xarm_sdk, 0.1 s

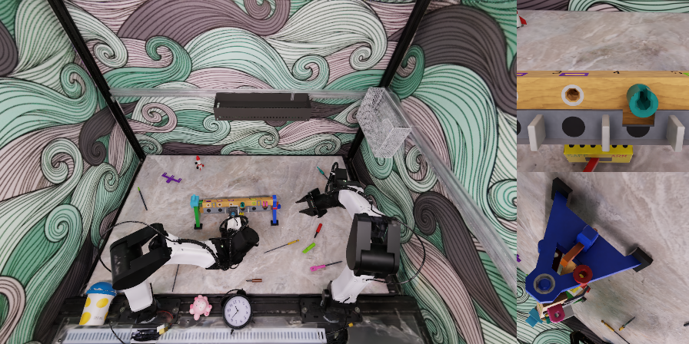R 341 -228 130, 23 67 -71, -73 -36 -58, 36. L 300 28 107, 94 5 -34, 5 -100 0, 31. Camera -134 -53 896, 65 -1 -76, 0 -100 1
right.set_servo_cartesian([341.5, -228.0, 130.4, -140.6, 24.0, -45.7])
right.set_gripper_position(328)
left.set_servo_cartesian([300.1, 27.8, 107.0, -179.7, -70.1, 2.7])
left.set_gripper_position(278)

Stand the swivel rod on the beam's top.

right.set_servo_cartesian([309.2, -263.0, 114.5, -149.4, 23.0, -53.0])
right.set_gripper_position(326)
left.set_servo_cartesian([300.2, 26.2, 106.9, -179.7, -70.4, 2.4])
left.set_gripper_position(282)
